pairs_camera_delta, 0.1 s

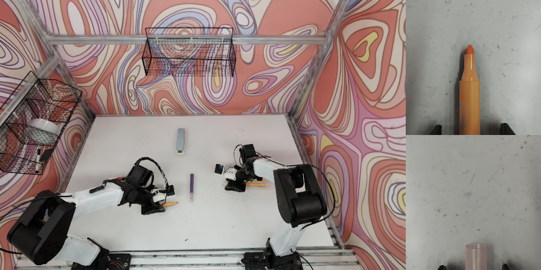R 112 219 937, -48 48 74, 22 -75 63, 43. L -170 290 876, 48 48 73, 20 75 -63, 42. Camera 878, 0 -63 -77

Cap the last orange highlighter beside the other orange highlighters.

R: rotation rx=+0.0 ry=-0.1 rz=+0.0 grip=+1 | L: position x=+0 y=-1 z=+1 rotation rx=+0.3 ry=+0.0 rz=+0.0 grip=+1
